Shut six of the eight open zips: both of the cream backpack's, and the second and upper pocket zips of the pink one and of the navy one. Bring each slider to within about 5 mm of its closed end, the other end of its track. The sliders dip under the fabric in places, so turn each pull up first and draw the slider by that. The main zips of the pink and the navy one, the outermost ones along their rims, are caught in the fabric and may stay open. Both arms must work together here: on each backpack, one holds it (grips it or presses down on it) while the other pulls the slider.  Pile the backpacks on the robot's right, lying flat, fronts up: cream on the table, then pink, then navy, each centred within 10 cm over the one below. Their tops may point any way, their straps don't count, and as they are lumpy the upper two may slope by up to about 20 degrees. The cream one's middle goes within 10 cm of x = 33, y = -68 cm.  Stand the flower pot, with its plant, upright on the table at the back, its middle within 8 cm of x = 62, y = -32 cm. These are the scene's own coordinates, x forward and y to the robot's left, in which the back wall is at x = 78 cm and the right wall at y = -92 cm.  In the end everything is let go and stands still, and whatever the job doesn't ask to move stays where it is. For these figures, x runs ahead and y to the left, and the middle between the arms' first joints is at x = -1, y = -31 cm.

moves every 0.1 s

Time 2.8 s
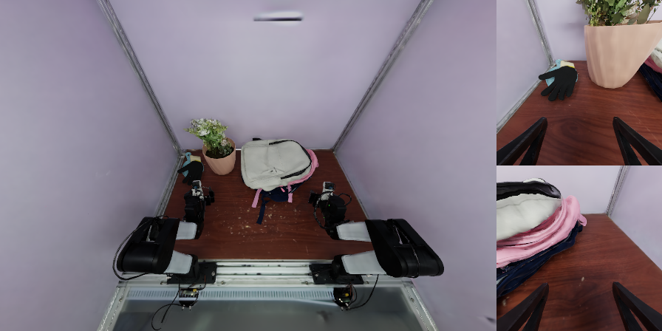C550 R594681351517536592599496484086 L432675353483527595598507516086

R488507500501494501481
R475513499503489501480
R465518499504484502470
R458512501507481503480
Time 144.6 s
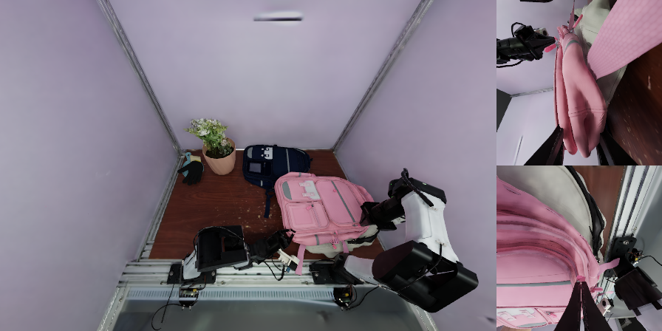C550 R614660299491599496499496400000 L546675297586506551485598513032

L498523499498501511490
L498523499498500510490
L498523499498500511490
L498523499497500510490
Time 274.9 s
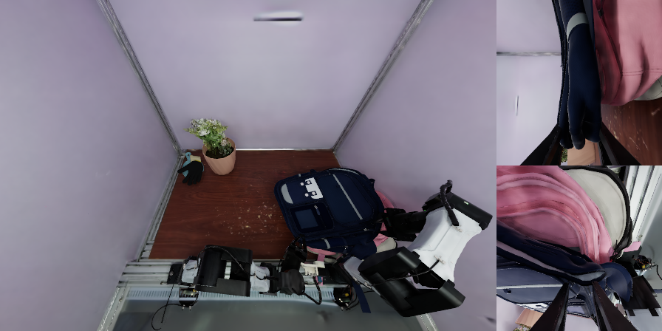C550 R622652294493598519493518402030 L552669290552507585496600494036

R498501498 L501505503500499504490
R498501498 L501505503500499504490
R499501498 L501505503500499504490
R499501498 L501505503500499504490
R499501498 L501505503500499504490
R499501498 L501504503500499504490
R499501499 L501505503500499504490
R499501499 L500505503500499504490
L501505503500499504490
L501505503500499504490
R500507500 L501505503500499504490
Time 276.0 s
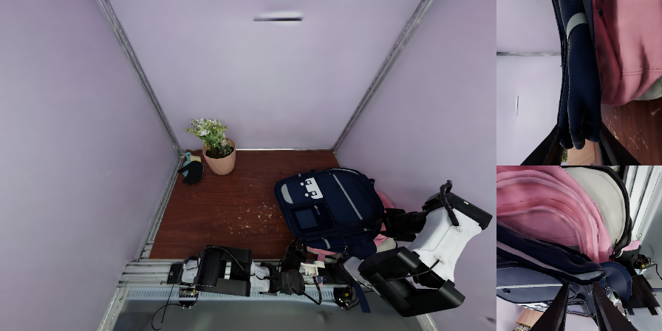C550 R622652294492598518493518402030 L552669290552507585496600494036

R500513500 L501505503500499504490
R501517500 L501505503500499504490
R504515502 L501505503500499504490
R506511504502500497500 L501505503500499504490
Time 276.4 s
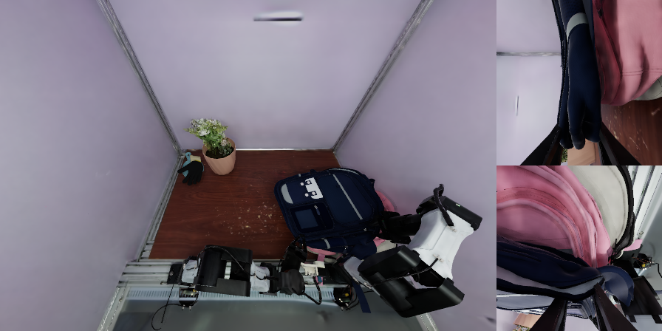C550 R620657293489598516492515401030 L552669290552507585496600494036

R506506504502499496500 L500505503500499504490
R506506504502499496495 L500505503500499504490
R506507503502500497495 L501505503500499504490
R505509503 L501505503500499504490
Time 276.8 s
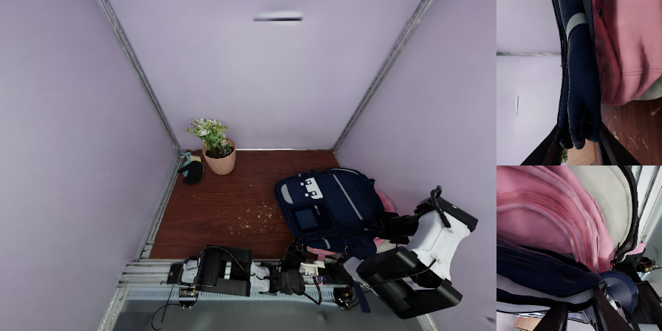C550 R621659293490598517492517402026 L552669290552507585496600494036

R505511502 L500505503500499504490
R504511502 L500504503499499504490
R504510502 L500504503499499504490
R504510502 L500504503500499504490
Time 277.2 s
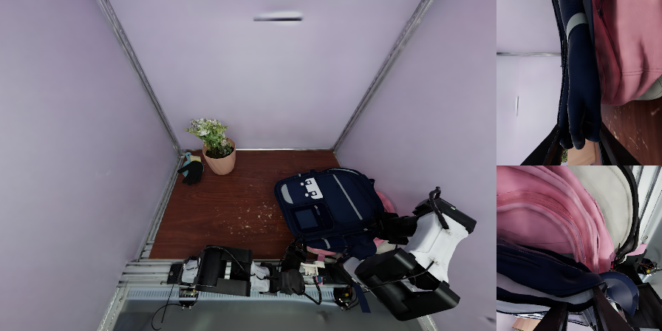C550 R621659293492598518493518402026 L552669290552507585495600494036

R504509502 L500504503500499504490
R504509502 L500504503499499504490
R504509502 L500504503499499504490
R504509502 L500504503499499504490
R504509502 L500504503499499504490
R504509502 L500504503499499504490
R504509502 L500504503499499504490
R504509502 L500504503499499504490
R504509502499499501495 L500504503499499504490
R504509502499499501495 L500504503499499504490
R504509502499499500490 L500504503499499504490
R504509501498499500492 L500504503499499504490
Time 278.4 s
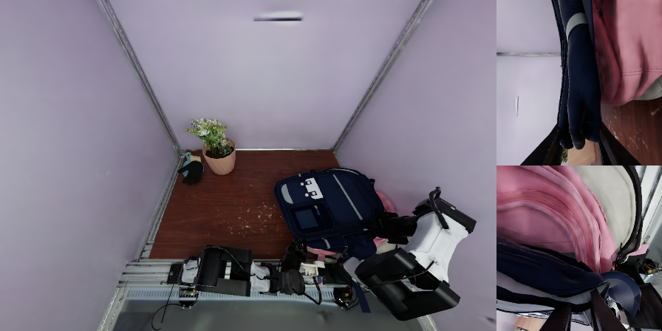C550 R620659294491598519492519402016 L552669290552507585495600494036

R505509500498500500495 L500504503499499504490
R505509500 L500504503499499504490
R505509500 L500504503499499504490
R505509500 L500504503499499504490
R505509499498500500495 L500504503499499504490
R505509499498500500495 L500504503499499504490
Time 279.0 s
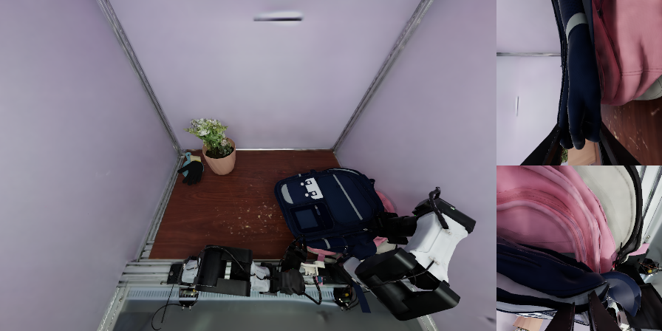C550 R620659294491598519492519402011 L552669290552507585495600494036

R505509500498500500495 L500504503499499504490
R505508501498499500495 L500504503499499504490
R505508501498499500495 L500504503499499504490
R505508501498500500495 L500504503499499503490
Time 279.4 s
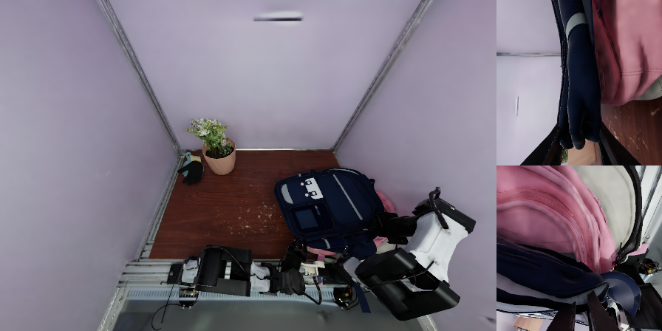C550 R620659293491598519492519402010 L552669290552507585495600494036

R505508500498500500505 L500504503499499503490
R505508500 L500504503499499504490
R505508500 L500504503499499503490
R505508500 L500504503499499503490
R505508500 L500504503499499503490
R505508501 L500504503499499503490
R505508501 L500504503499499503490
R505508500 L500504503499499503490
R505508500 L500504503499499503490
R505508500 L500504503499499503490
R503502500498500494500 L500504503499499503490
R501495500498500489500 L500504503499499503490
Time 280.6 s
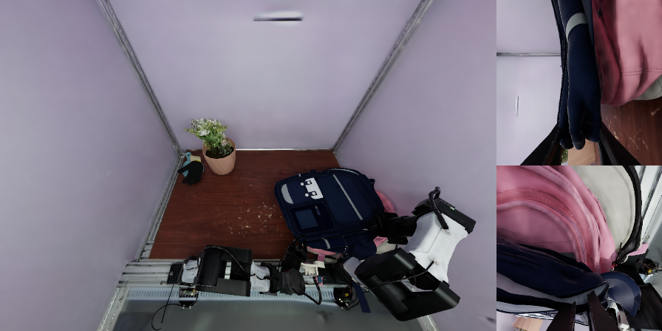C550 R620659294493598519493518402010 L552669290552507585495600494036

R501493500497501479500 L500504503499499503490
R502492500497501472500 L500504503500499504490
R502492499498502468500 L500504503500499504490
R501492499498503467500 L500504502500499504490
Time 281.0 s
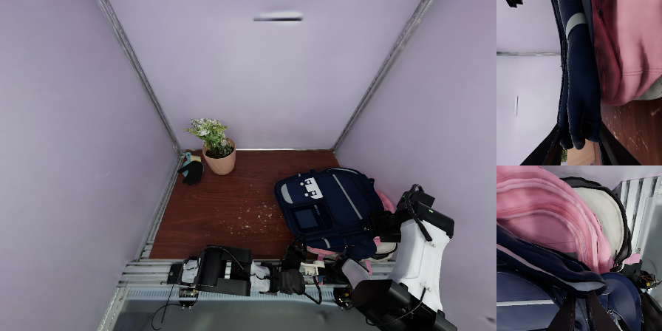C550 R620658294522596516498517401010 L552669291552507585496600494036

R500492498498503467500 L500504502500500504490
R500492498499504467500 L500504502500500504490
R500493498499504473500 L501504502500500504490
R501494498500504477500 L501504502500500504490
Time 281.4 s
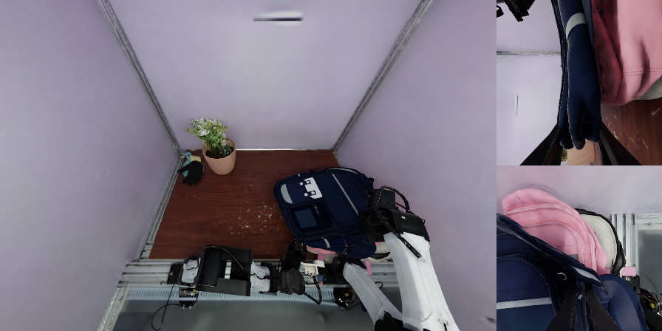C550 R619656294553583514504514401010 L552669291552507585496600494036

R501494498501504487500 L501504501500500504490
R502495498502504493500 L501504501500500504490
R501496498502503498500 L501504501500500504490
R501496498501502498500 L501504501500500504490
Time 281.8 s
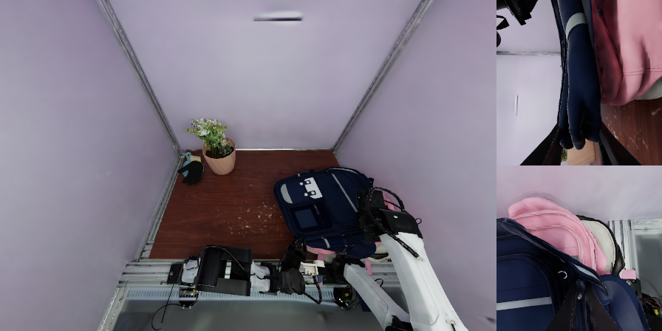C550 R619656294559580514504514401010 L552669291552507585496600494036

R501496498 L501504502500500504490
R501497498 L501504501500500504490
R501497498 L501504501500500504490
R501497498 L501504501500500504490
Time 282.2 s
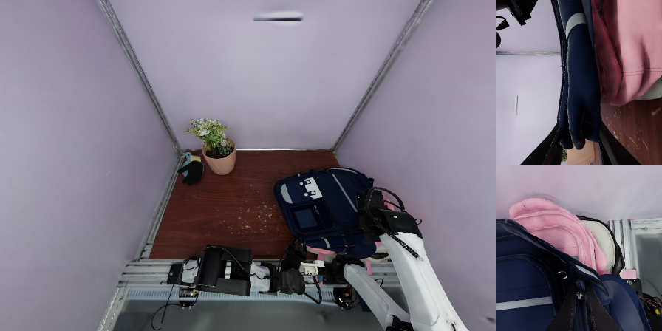C550 R619656294559579514503515401010 L552669291552507585496600494036

R501497498 L501504501500500504490
R501497498 L501504501500500504490
R502497498 L501504501500500504490
R502497498 L501504501500500504490
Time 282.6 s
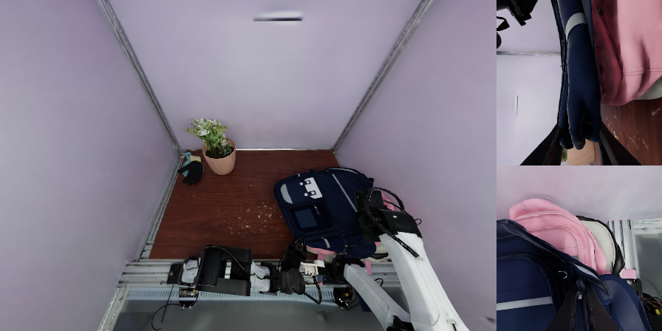C550 R619656294560579513503515401010 L552669291552507585496600494036

R502497499 L501504501500500504490
R501498499500500499514 L501504501500500504490
R501499499500501499513 L501504501500500504490
R501499500499500513511 L501504501500500504490
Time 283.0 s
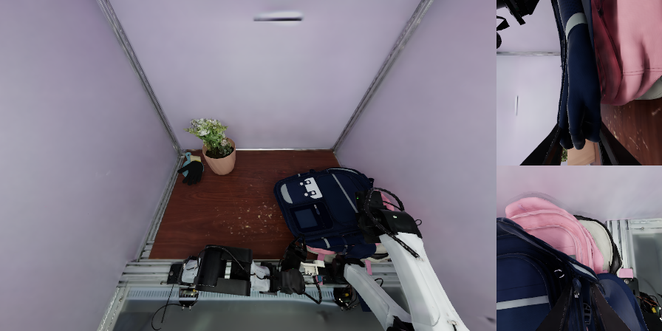C550 R619656293559580512502513401023 L552669291552507585495600494036

R501499503499500526500 L501504501500500504490
R501498505500499539500 L500504501500500504490
R498499508500493544500 L499505502500500504490
R492502510501489549500 L497505501500499504490
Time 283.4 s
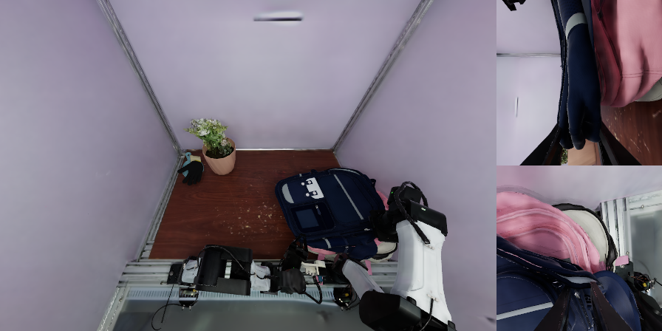C550 R623655291529595506486510401024 L553669291553508585495600494036

R488502511502487551500 L497505501500499504490
R486500511505487537500 L497505501500499503490
R485498511507488522500 L497505501500499504490
R485495509508490510500 L497505501500499503490
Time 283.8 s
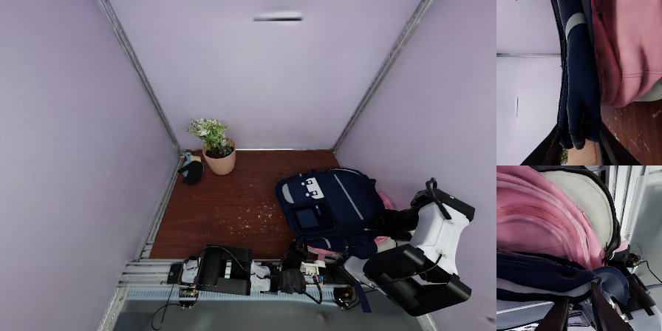C550 R622657292494600504489503401024 L553669291553508585495600494037

R490495508507494505500 L497505501500499503490
R496495507506496503500 L497505501500499503490
R499496507505497501500 L497505501500499503490
R500496507505497501500 L497505501500499503490
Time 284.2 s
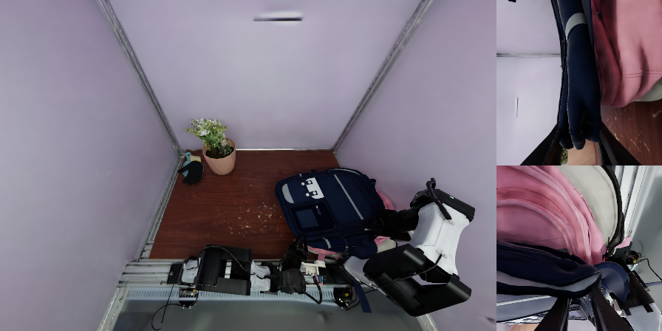C550 R620657292490599505492504400024 L553669291553508585495600494037

R501496507505498500500 L497505501500499503490
R501496507505498500500 L497505501500499503490
R501496507505498500500 L497505501500499503490
R501496507505498500500 L497505501500499503490
R501496507505498500500 L497505501500499504490
R501496507505498500500 L497505501500499504490
R501496507505498500500 L497505501500499503490
R502496506504499500500 L497505501500499503490
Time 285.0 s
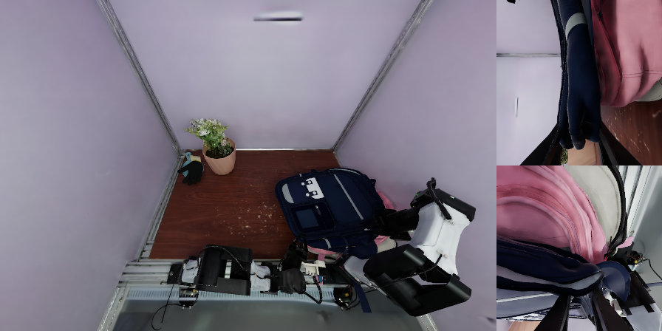C550 R620656293489599507493506400024 L553669291553508585495600494037

R502497504503499500500 L497505501500499503490
R502499503 L497505501500499503490
R501500502 L497505501500499503490
L497505501500499503490
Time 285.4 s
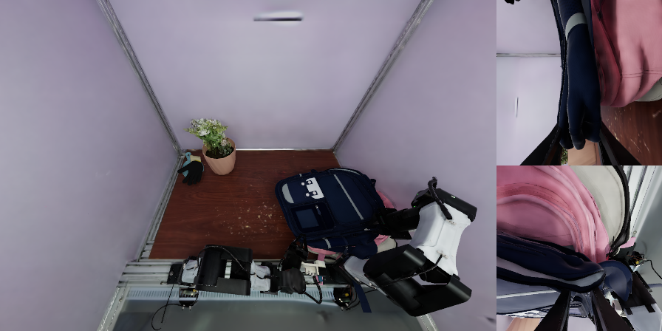C550 R620656294489599509494508400024 L553669291553508585495600494037

L497505501500499503490
L497505501500499503490
R502500501 L497505501500499503490
L498505501500499504490
L498505501500499504490
R502500501 L498504501500499504490
L498504501500499504490
L498504501500499504490
R502501501500501499495 L498504501500499504490
R501501501500500499495 L498504501500499504490
R501501500500500500490 L498504501500499504490
R501501500500500500492 L498504501500499504490
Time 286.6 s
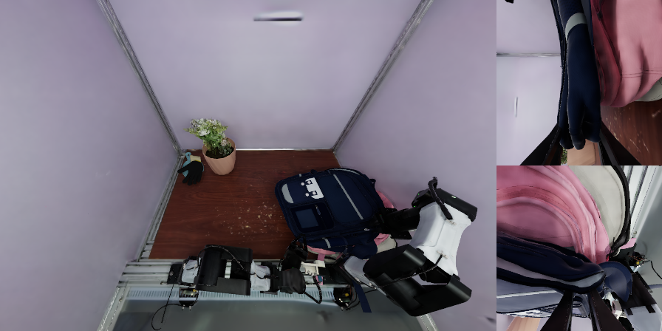C550 R620656294489599509494508400015 L553669291553508585495600494037

L498504501500499504490
L498504501500499504490
L498504500501499504490
L499504500501499504490
R500501502500500500495 L499504500501499504490
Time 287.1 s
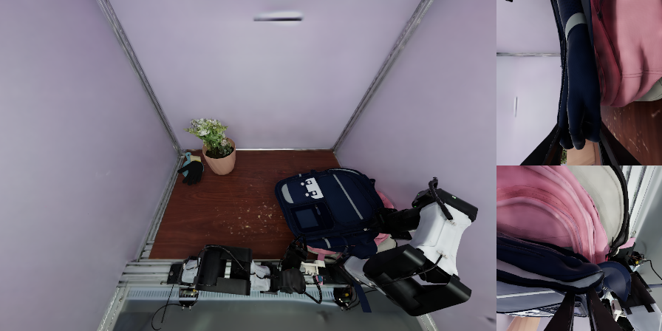C550 R620656293489599508494508400011 L553669291553508585495600494037

R500501501500500500495 L499504500501500504490
R500501501501500500495 L499504500501500504490
R500501501501501500495 L499504500501500504490
R500501501501500500495 L499504500501499504490
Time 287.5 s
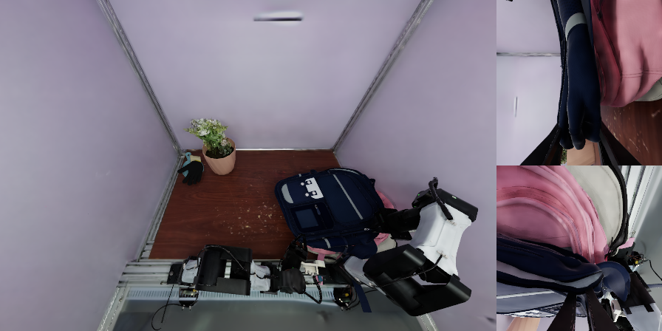C550 R620656293489599508494507400009 L553669291553508585495600494037

R499500502501500500505 L499504501501499504490
R500501501 L499504500501500504490
R500501501 L499504500501500504490
L499504500501500504490
L499504500501500504490
L499504500501499504490
L499504500501499504490
L499504500501499504490
L499504500501500504490
L499504500501500504490
L499504500501500504490
L499504500501500504490
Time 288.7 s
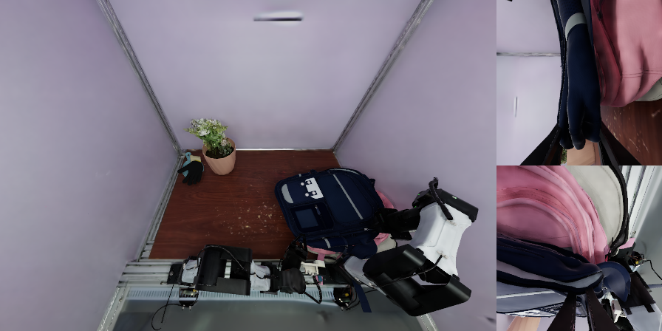C550 R620656293489599509494508401009 L553669291552508585495600494037

L499504500501500504490
L499504500501500504490
L499504500501500504490
L499504500500500504490
L499504500500500504490
L499504500500500504490
L499504500500500504490
L499504500500500504490
L499504500500500504490
L499505500500500504490
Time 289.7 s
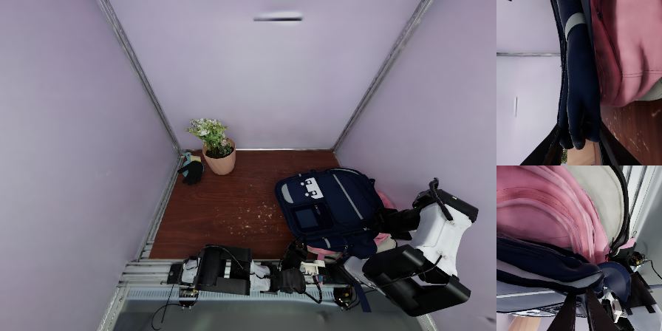C550 R620656293489599509494509401009 L553669291552508585495600494037

L500505500500500504490
L500505500500500504490
L500505500500500504490
L500505500500500504490
L500505500500500504490
R499499500498500495490 L500505500500500504490
R498497500497501489492 L500505500500500504490
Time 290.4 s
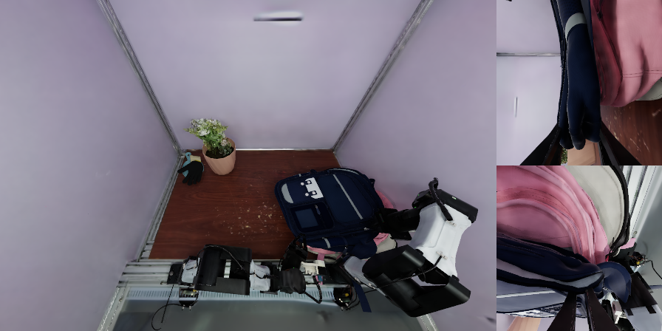C550 R620656294491599509494509401008 L553669291552508585495600494037

R499496500497500482493 L500505500500500504490
R500495499496500479493 L500506499500500504490
R504494500495498478493 L500506499501500504490
R506494501495496478493 L501505499501501503490
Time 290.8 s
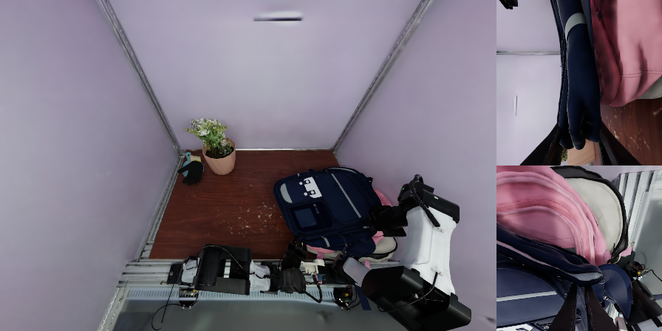C550 R619655296512599509499509400008 L552669292551508586495600493037

R520491513496484474493 L501505499501501504490
R532488524496472469493 L502505498500502504490
R536488531497466472493 L503505497500502503490
R536488535498463475493 L503505497500502503490
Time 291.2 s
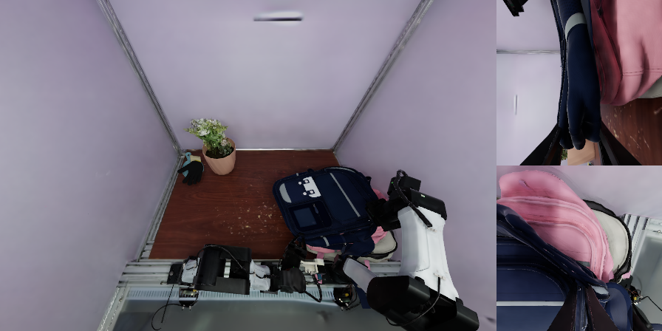C550 R625654303531594513524506403008 L552669292550508586495600493037

R532489539497463482493 L503505497501502504490
R529489542497463487493 L503505497501502504490
R524490544496463491493 L503505497501502503490
R520488546497462492493 L503504497501502504490
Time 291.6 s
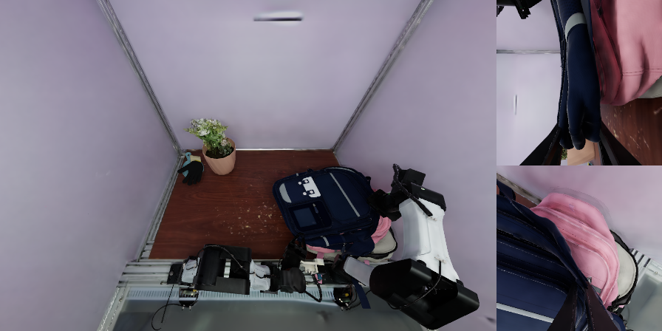C550 R633652315533591523555502417008 L552669292550509586495600493037

R514491547497462493493 L503504498501502504490
R510491547497463493493 L502504498501502504490
R505492547497463494493 L503504498501502504490
R501492548497463494493 L503504497501502504490
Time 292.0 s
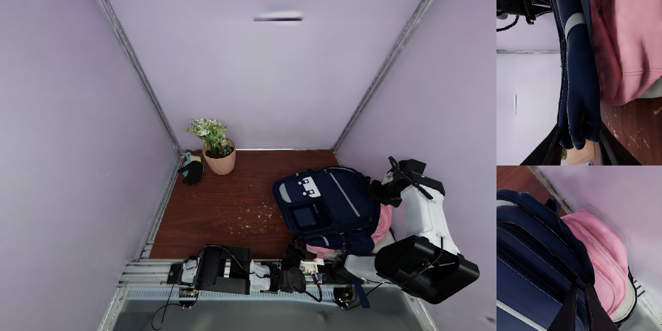C550 R636652328526591531580498439008 L552669292550509586495600493037

R495493548497463494493 L503504497501502504490
R491493548497463494493 L503504497501502504490
R486494546498462495493 L503504498501502504490
R482495545497462495493 L503504497501503504490
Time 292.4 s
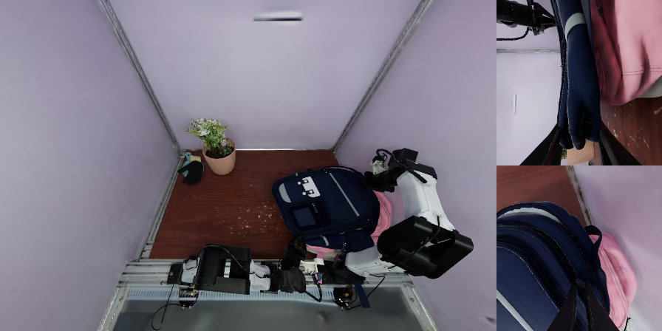C550 R634651342516592537595495470008 L552670292549509586495600493037

R477496541497463495493 L503504497501503504490
R474496539497463496493 L503504497501503504490
R469497536497463496493 L503504497501503504490
R467497533496463496493 L504504497501503504490
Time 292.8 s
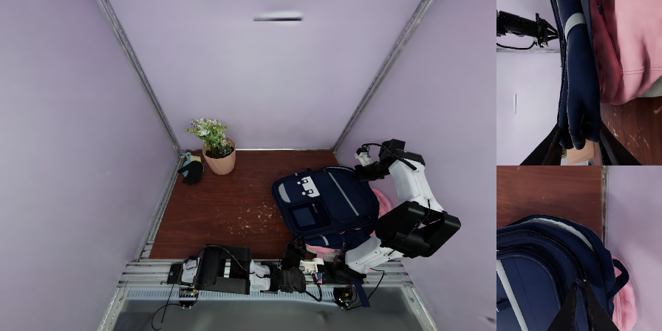C550 R627651355505592539600494503008 L551670292549509587495600493037

R463498529496463496493 L504504497501503504490
R460498526496462496493 L504504497501503504490
R457499521496462496493 L505504497501504504490
R454500517495462496493 L505504496501504504490
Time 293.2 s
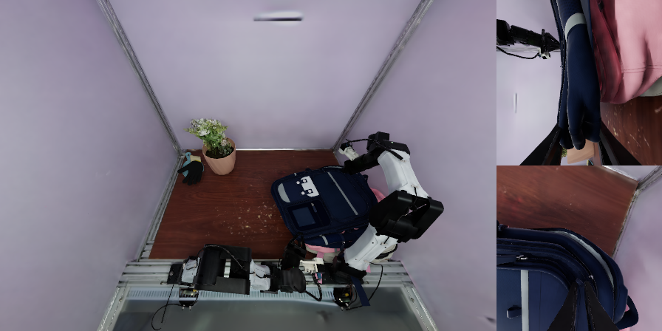C550 R617652365494593537593492535008 L551670292548508587495600493037

R452500512495462495493 L505504496501504504490
R450501507495461496493 L505504496501504504490
R448501502494461496493 L505504496501504504490
R448502497494461497493 L506504496501504504490
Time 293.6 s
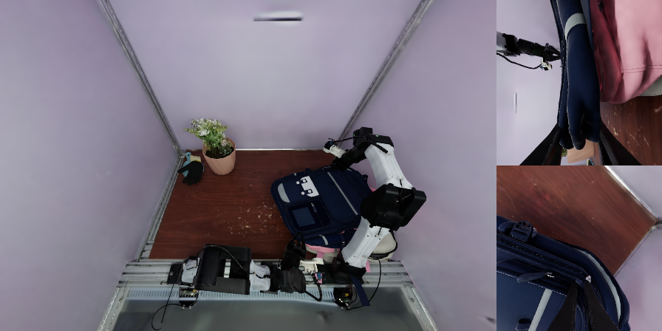C550 R605652371485593532576490564008 L551670292548508587495600493037

R447502492492461496493 L506504496501504503490
R447503487491461495493 L505504497501504503490
R447503483491461493493 L505504497501504503490
R448504478490462492493 L505504497500504503490
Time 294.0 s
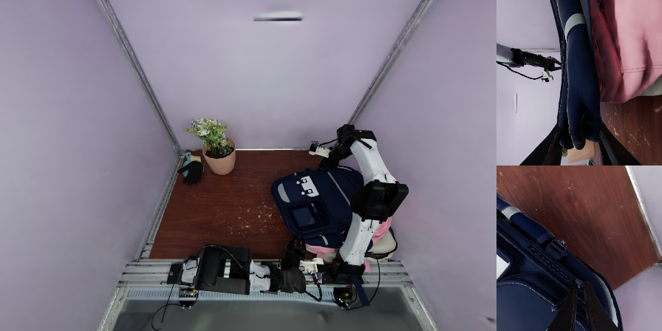C550 R590653373480595523549489587009 L551669292548508587495600494037

R450504473491463491493 L505504497500504503490
R453505469492464490493 L505505497500504503490
R457505465494465490493 L505504497500504503490
R460505462495465490493 L505504497500504503490
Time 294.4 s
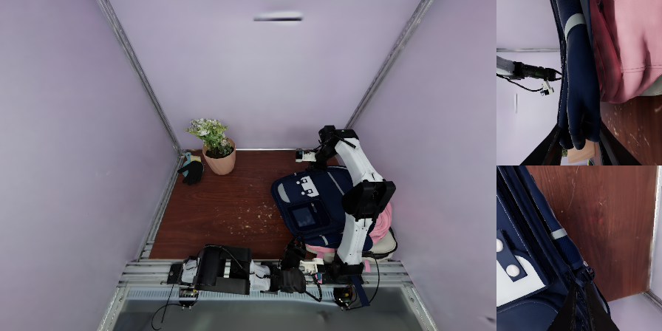C550 R574655368481597514515488598009 L551669292548508587495600493037

R469504463495470491493 L505504497500504503490
R478503466495475491493 L505504497500504503490
R487502471493482494493 L506504497500504503490
R488502472492485496492 L506504497500504503490
